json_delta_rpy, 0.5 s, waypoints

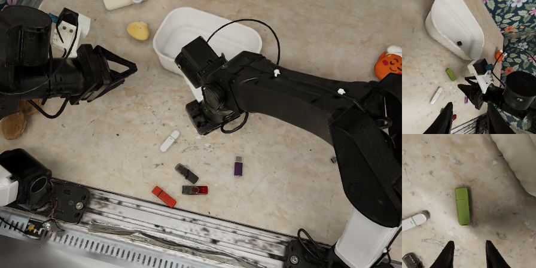R 240 5 52, 18 17 -97, 69 -73 0, 37. L 216 160 206, 59 -59 -56, 12 -61 78, 41. Camera -90 -55 733, 39 9 -92, 24 -97 0

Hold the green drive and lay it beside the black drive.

{"right": {"position": {"x": 7.3, "y": 17.0, "z": -3.9}, "rotation": {"roll": 2.6, "pitch": -2.2, "yaw": 3.0}, "grip": 0.41}, "left": {"position": {"x": 2.4, "y": -7.6, "z": 16.6}, "rotation": {"roll": -1.2, "pitch": -5.4, "yaw": -3.3}, "grip": 0.46}}
